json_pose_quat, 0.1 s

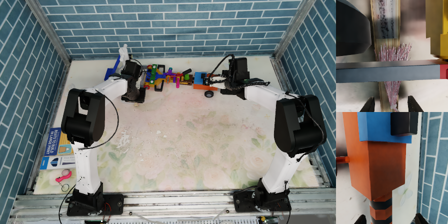R 499 -230 95, 71 3 -70, 70 -5 71, 55. L 462 175 19, 34 -7 -94, -14 -99 2, 40. Camera -100 31 833, 51 0 -86, -2 -100 -1
{"right": {"position": [0.499, -0.230, 0.095], "rotation": [0.256, 0.667, 0.638, 0.288], "gripper": 0.055}, "left": {"position": [0.462, 0.175, 0.019], "rotation": [0.023, 0.982, -0.069, 0.173], "gripper": 0.040}}

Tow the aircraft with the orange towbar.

{"right": {"position": [0.499, -0.230, 0.096], "rotation": [0.256, 0.667, 0.638, 0.289]}, "left": {"position": [0.460, 0.177, 0.016], "rotation": [0.019, 0.983, -0.067, 0.169]}}
